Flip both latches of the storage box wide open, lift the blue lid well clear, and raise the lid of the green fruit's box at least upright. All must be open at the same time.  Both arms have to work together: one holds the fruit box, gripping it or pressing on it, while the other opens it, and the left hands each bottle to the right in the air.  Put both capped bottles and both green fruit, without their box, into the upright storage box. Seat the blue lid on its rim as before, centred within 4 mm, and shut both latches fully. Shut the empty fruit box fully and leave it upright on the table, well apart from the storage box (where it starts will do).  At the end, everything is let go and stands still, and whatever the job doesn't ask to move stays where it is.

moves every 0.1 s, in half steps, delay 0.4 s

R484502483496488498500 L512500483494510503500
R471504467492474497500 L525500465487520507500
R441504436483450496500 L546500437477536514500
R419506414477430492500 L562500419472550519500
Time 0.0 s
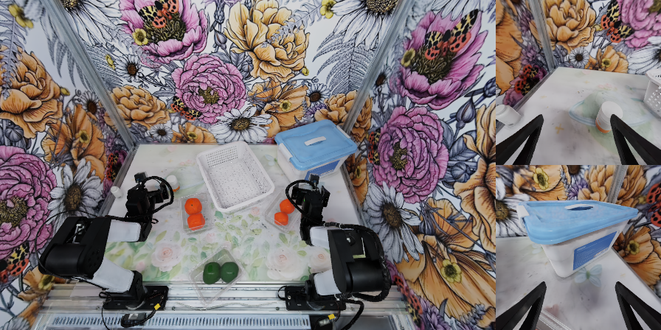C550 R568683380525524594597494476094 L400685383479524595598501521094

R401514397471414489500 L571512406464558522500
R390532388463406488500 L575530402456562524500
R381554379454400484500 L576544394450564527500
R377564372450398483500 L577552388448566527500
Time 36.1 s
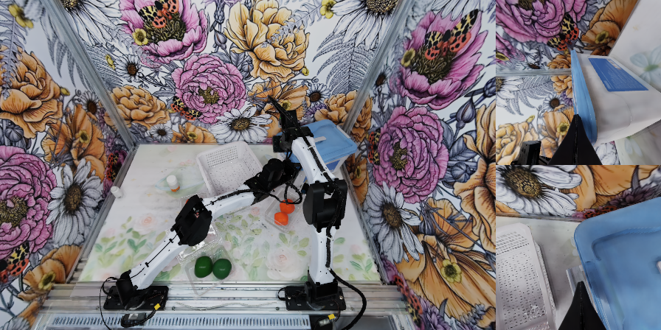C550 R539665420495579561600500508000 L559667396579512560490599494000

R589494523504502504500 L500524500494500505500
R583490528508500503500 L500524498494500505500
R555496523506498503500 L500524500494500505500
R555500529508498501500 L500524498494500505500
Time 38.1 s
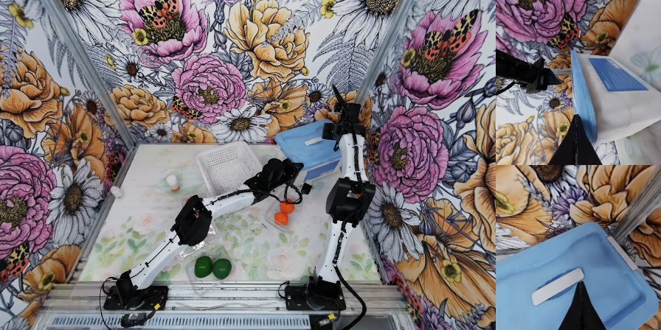C550 R594656433505565576600503491000 L559667396579512560490599494000

R561514530521502492500 L500524498495500507500
R561518530523502492500 L500524500494500505500
R555516527521502492500 L500524500494500505500
R551504523520502494500 L500524500494500505500
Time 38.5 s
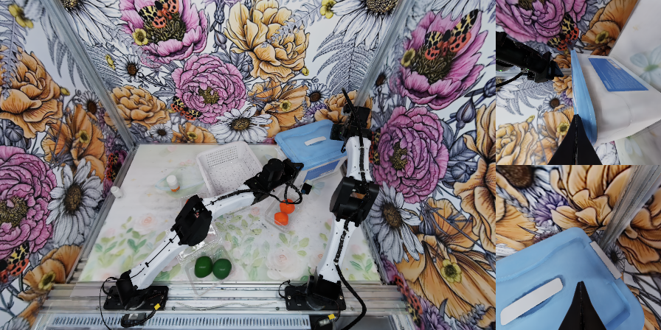C550 R606658437509560580599503487000 L559667396579512560490599494000

R538510518516500494500 L500524498494500505500
R526522516512500497500 L500524500494500505500
R517536512506498497500 L500524500495500507500
R515530509 L500524498494500505500
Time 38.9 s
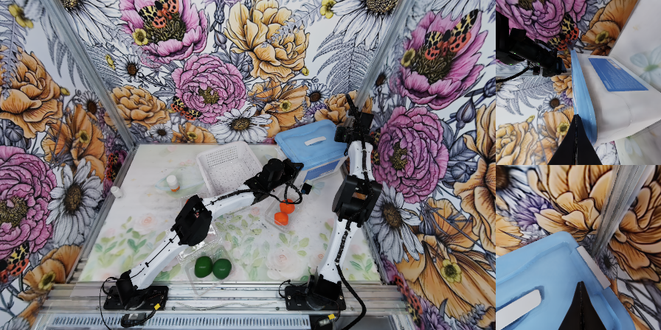C550 R612661439512554584599501485000 L559667396579512560490599494000

R515518509506498497500 L500524500494500505500
R515522509 L500524500494500505500
R513528505 L500524500494500505500
R513526505 L500524500494500505500
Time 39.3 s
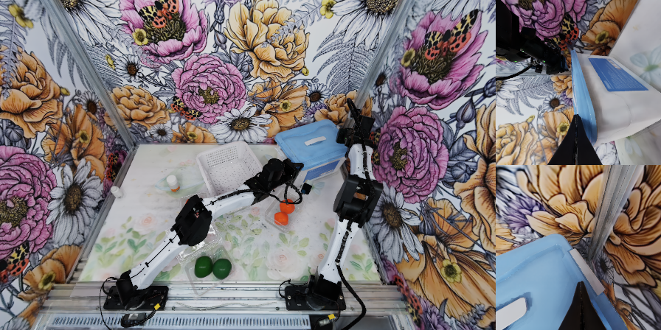C550 R614663441514550586599500484000 L559667396579512560490599494000

R513520505 L500524500494500505500
R513512505 L500524500494500505500
R512510503 L500524500496500504500
R512512503 L500524500496500504500
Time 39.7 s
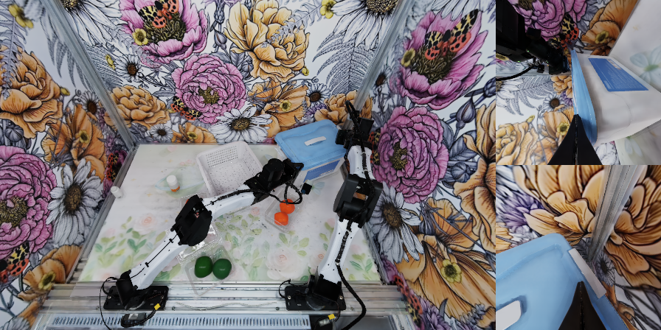C550 R614666441514549586599500484000 L559667396579512560490599494000

R512514501 L500524500494500505500
R510514501 L500524500494500505500
R508514501 L500524500494500505500
R502516502 L500524500494500505500
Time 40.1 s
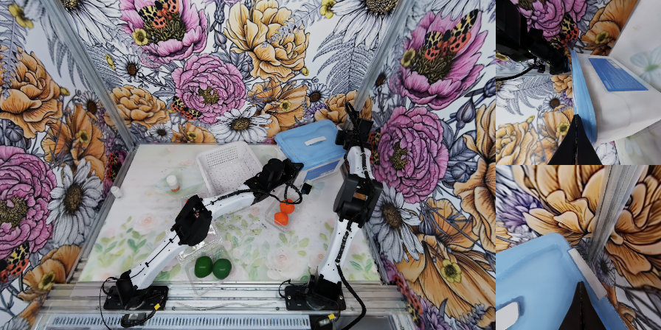C550 R615666442515548587599500484000 L559667396579512560490599494000

R498514502 L500524500494500505500
R496506502 L500524500494500505500
L500524500494500505500
L500524498496500504500
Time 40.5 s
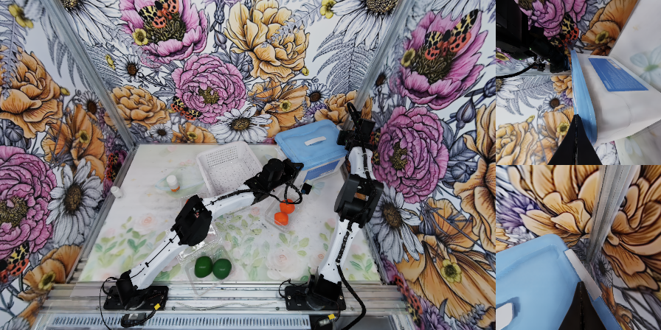C550 R616666442515547587599500483000 L559667396579512560490599494000

L500524500494500505500
R496498500 L500524500494500505500
R496498498 L500524500494500505500
R502498500 L500524498494500505500
R510498501 L500524500494500505500
R515498505 L500524500494500505500
R515498507 L500524498494500505500
R519500506 L500524500494500505500
R522500502 L500524500494500505500
R520500500 L500524500494500505500
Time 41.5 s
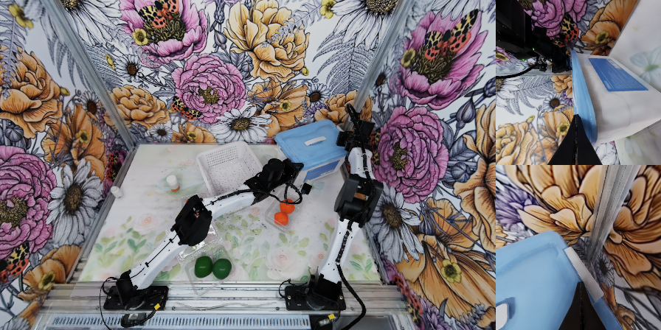C550 R616668442514547587599500484000 L559667396579512560490599494000

R518500496 L500524500494500505500
R514500495 L500524498494500505500
R512500495 L500522500496500504500
R512500495 L500524500494500505500
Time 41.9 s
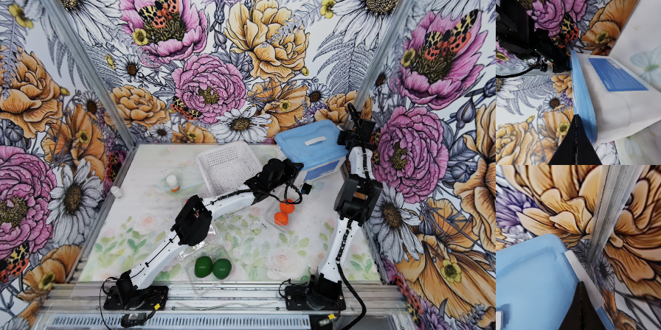C550 R618667444513546588599500486000 L559667396579512560490599494000

R512500495 L500524500494500505500
R512500495 L500524500494500505500
R510500495 L500524500494500505500
R508500497 L500524500494500505500
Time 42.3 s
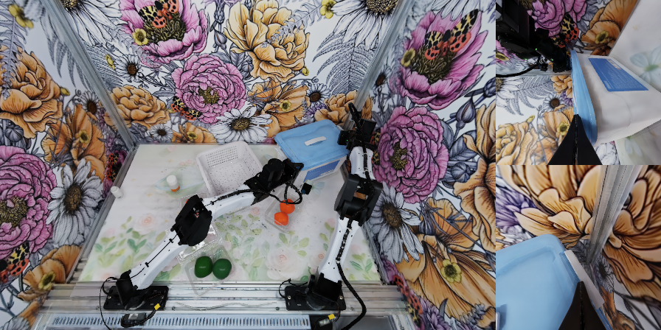C550 R618668444513547588599500486000 L559667396579512560490599494000

L500524500494500505500
L500524498494500505500
L500524500494500505500
L500524500494500505500
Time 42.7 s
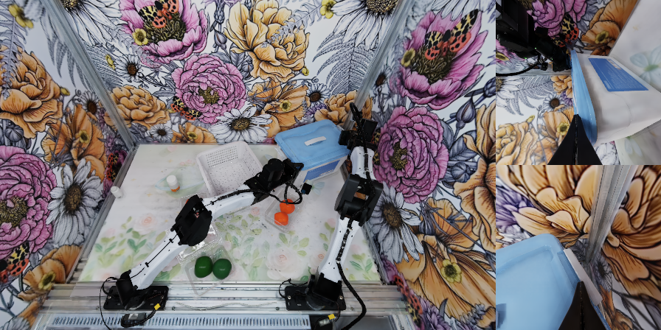C550 R619668443513547587599500485000 L559667396579512560490599494000

R508500503 L500524500494500505500
R517500506 L500524500494500505500
R521500510 L500524500496500504500
R521504508 L500524500494500505500
R515506505 L500524500494500505500
R511506505 L500524498494500505500
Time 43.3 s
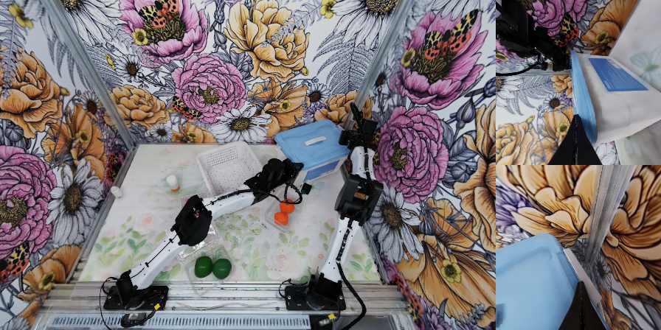C550 R620668444513547587599500485000 L559667396579512560490599494000

R509506505 L500524500496500504500
R511506507 L500524500494500505500
R506506503 L500524500494500505500
R500506502 L500524500494500505500
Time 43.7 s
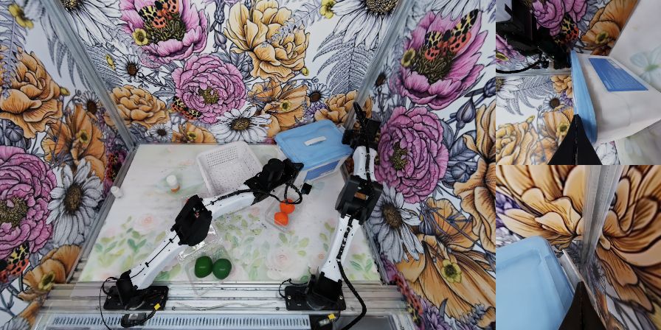C550 R624668445515547587599500483000 L559667396579512560490599494000

R494504501 L500524500494500505500
R490504501 L500524500496500504500
R490504501 L500524500496500504500
R490504501 L500524500494500505500
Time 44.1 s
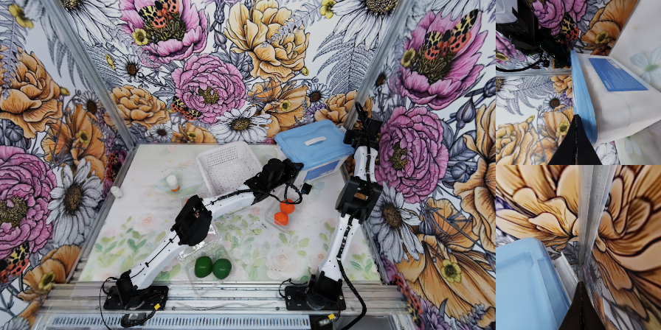C550 R626668446516547587599499483000 L559667396579512560490599494000

R490504503 L500524500494500505500
R490504501 L500524500494500505500
R490504501 L500524500494500505500
R492504501 L500524500494500505500
R494504501 L500524500494500505500
R496504500 L500524500494500505500
R498504500 L500524500496500504500
L500524500494500505500
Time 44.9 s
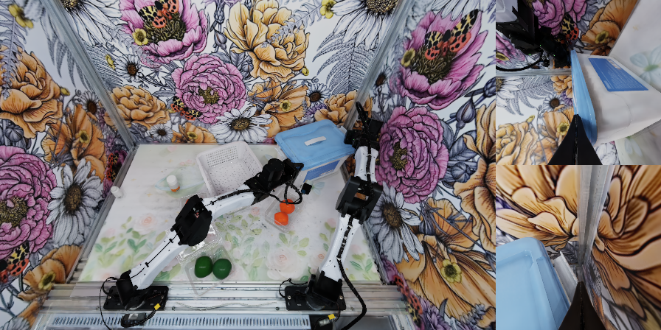C550 R626668446515547587599499483000 L559667395579512560490599494000

L500524500494500505500
L500524498494500505500
R500504500 L500524500496500504500
R500504500 L500524500494500505500
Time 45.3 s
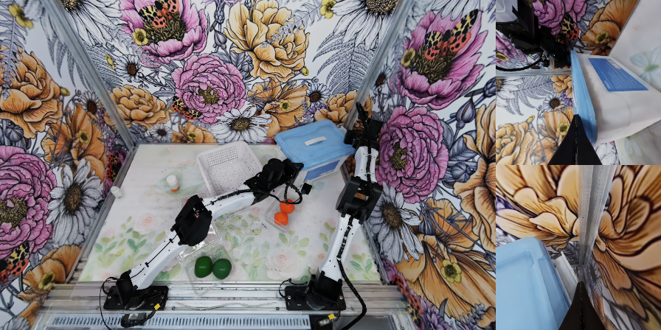C550 R626668446514547587599500484000 L559667395579512560490599494000

L500524500494500505500
L500524498494500505500
L500524500494500505500
L500524500494500505500
R500498500 L500524500494500505500
R500494500 L500524500494500505500
R500488500 L500524500496500504500
R502482500502500500500 L500524500494500505500
R500474500 L500512498494500505500
R498464500508500497500 L500500498494500505500
R496456500508500497500 L498490498494500505500
R496446498510502497500 L496480496496500504500
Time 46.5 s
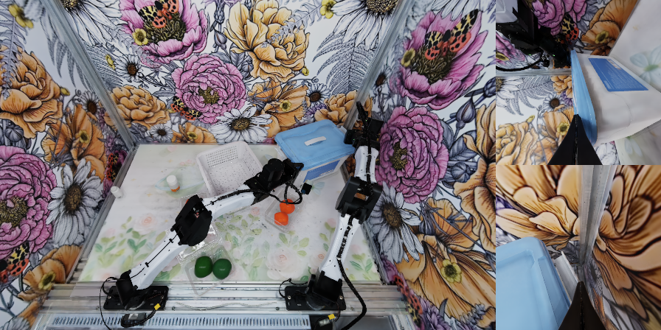C550 R626669446514548586599500484000 L559667395579512560490599494000

R491440489512502497540 L489462491
R486436479512502497540 L480444486
R477434466510500497540 L459440468
R468434461510500497521 L441434456
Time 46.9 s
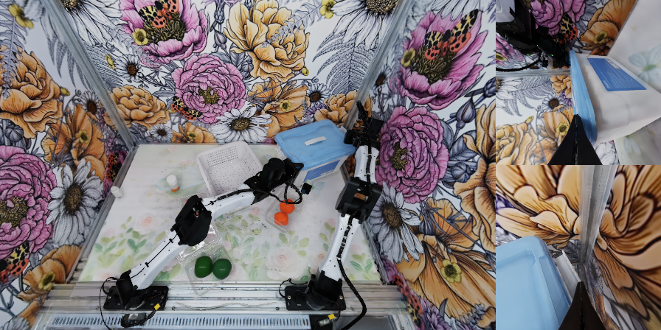C550 R626669445513549586599501484000 L559667395579514560488599492000

R466430457512500497514 L431426453501498494500
R461424454514500495500 L434412460501496488500
R454420446512502503500 L416320486495482466500
R450410443513504511500 L390248505483466453500
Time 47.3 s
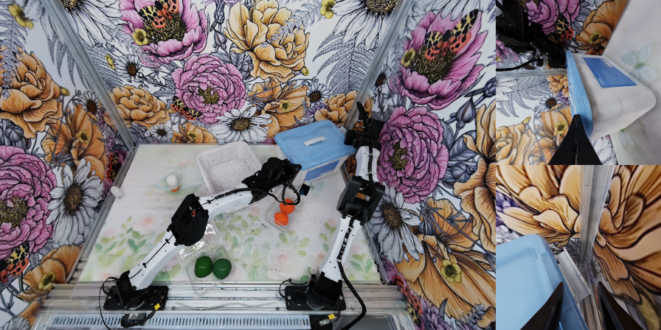C550 R625668442513549586599501484051 L555668393578521559483598488000

R452406442510508523500 L364226524475452448500
R452412444507512533500 L345222538472442444500
R454422446504514540500 L333252539469436447540
R454438442500514542500 L328294531465436451540
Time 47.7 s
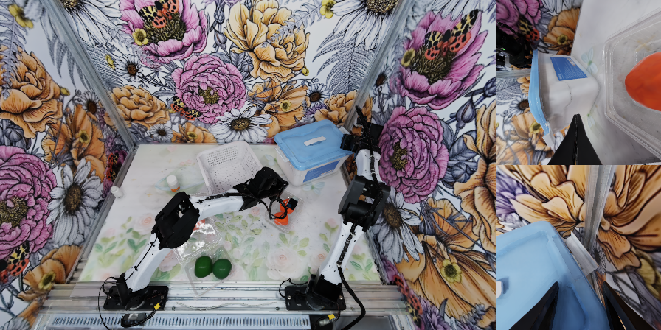C550 R619668432512554584599504484060 L540682382570547554467588466000

R454448442496514545500 L329330523463434453540
R454450440496516545500 L329342521465432453532
R458450440494518545500 L331342521473430450525
R458452440494518545500 L333338523479426450509
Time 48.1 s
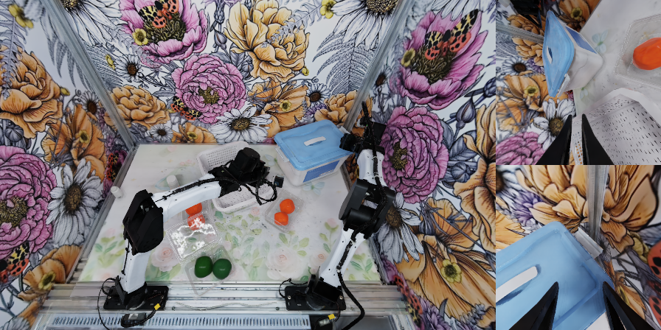C550 R614663425508556582596518479060 L519662385558554560486580442027

R462452441494520545500 L336346525485424449500
R462456443492520545500 L340356524487424451500
R464460445492522545500 L344378524491422453500
R467460447490522543500 L350394523493420454500
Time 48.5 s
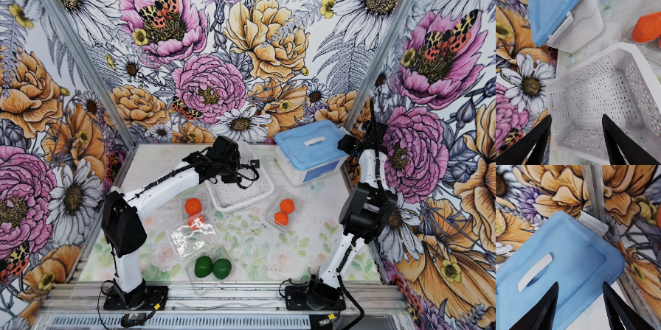C550 R607662417499564577586539469060 L487662387536575556518553417071

R471460449490524543500 L362412524496418456500
R475462450490524543500 L370422527500418460500
R479458456492524541500 L383434534504416463500
R482456460492524539500 L390450541507416467500
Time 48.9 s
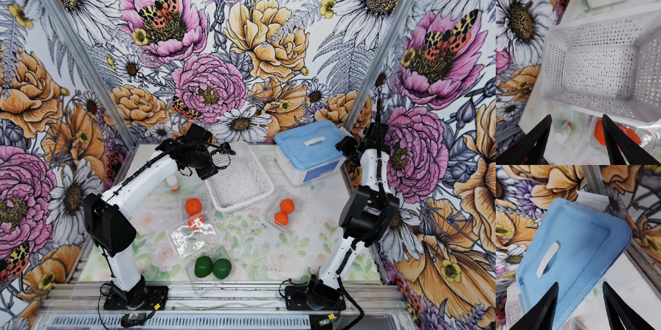C550 R601663410490570571572554457060 L459662388518586547555531423071

R483452468493524533500 L402472546507414471500
R485450475495522531500 L411496553506412475500
R488452481497520526500 L425512556508412479500
R492460485498518522500 L435522557509412485500
